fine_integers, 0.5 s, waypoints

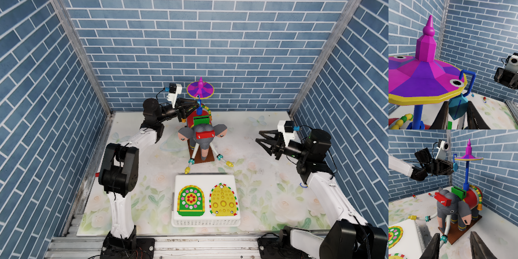R 325 -206 301, 51 86 -6, 86 -51 0, 37. L 476 44 331, 24 -96 16, -95 -20 23, 23. Camera -123 63 882, 64 -2 -77, -1 -100 1
32509,-20563,30098,-16444,-9335,-15489,3657,47579,4427,33050,13257,-7990,12879,2303

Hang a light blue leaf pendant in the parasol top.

32494,-20552,30082,-16444,-9327,-15469,3674,47936,5012,32032,13331,-7871,13123,1770
